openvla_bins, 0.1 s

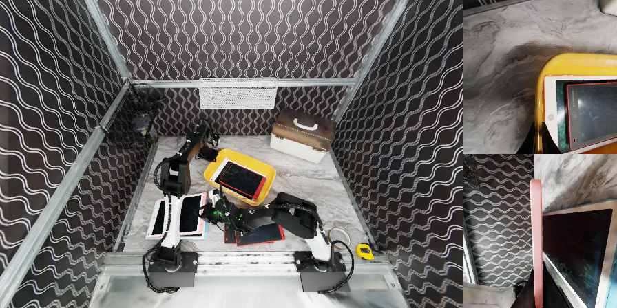R -160 264 832, -91 1 41, 33 61 72, 5. L -99 35 1044, 32 45 83, 85 25 -46, 9. Camera 897, -1 -63 -77

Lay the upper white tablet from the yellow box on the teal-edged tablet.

128 128 128 128 128 128 0 128 128 128 128 128 128 0
